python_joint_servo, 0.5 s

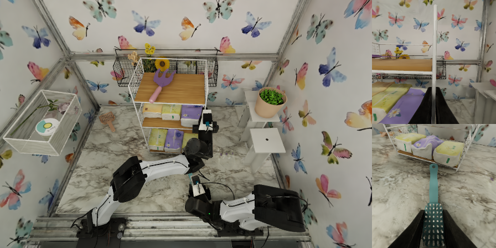R joints 77 76 9 18 48 38, 176 -110 35, 83 26 -49, 32 -95 3, 33. L joints -65 130 104 62 -58 30, 374 -147 367, 95 -3 33, -4 -100 1, 5. Camera -115 -61 889, 62 -1 -78, -1 -100 1
right.servo_j([1.337, 1.325, 0.156, 0.322, 0.845, 0.659])
right.gripper.move(0.033)
left.servo_j([-1.135, 2.273, 1.814, 1.078, -1.009, 0.525])
left.gripper.move(0.005)

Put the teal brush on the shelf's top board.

right.servo_j([1.336, 1.326, 0.158, 0.351, 0.847, 0.656])
right.gripper.move(0.000)
left.servo_j([-1.120, 2.292, 1.806, 1.085, -0.986, 0.541])
left.gripper.move(0.000)
